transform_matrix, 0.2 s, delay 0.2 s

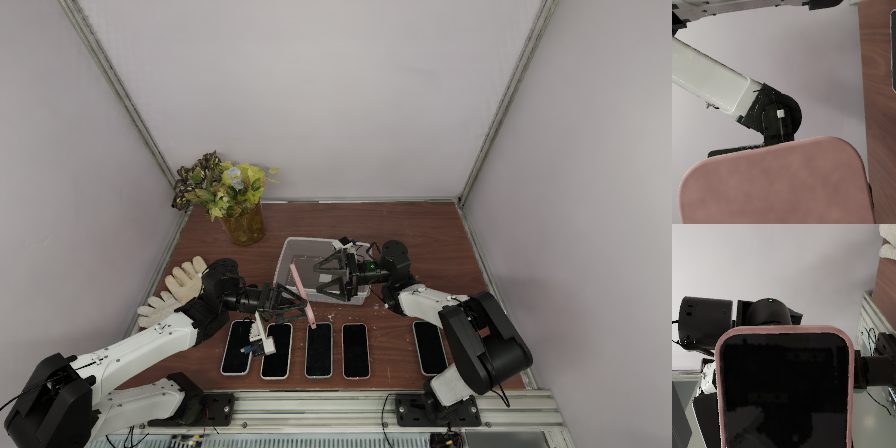R 240 -20 243, -12 99 -1, -3 -1 -100, 92. L 164 20 243, -11 -99 -11, 18 9 -98, 80. Camera -132 -70 871, 66 1 -75, 0 -100 -2
right matrix: 0.992 -0.028 -0.121 0.240 0.121 -0.011 0.993 -0.020 -0.029 -1.000 -0.008 0.243; gripper: 0.092
left matrix: -0.978 0.178 -0.112 0.164 0.129 0.089 -0.988 0.020 -0.166 -0.980 -0.110 0.243; gripper: 0.080

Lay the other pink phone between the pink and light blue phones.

right matrix: 0.992 -0.028 -0.122 0.240 0.122 -0.013 0.992 -0.020 -0.029 -1.000 -0.009 0.243
left matrix: -0.980 0.169 -0.106 0.165 0.124 0.097 -0.988 0.019 -0.157 -0.981 -0.116 0.242; gripper: 0.060
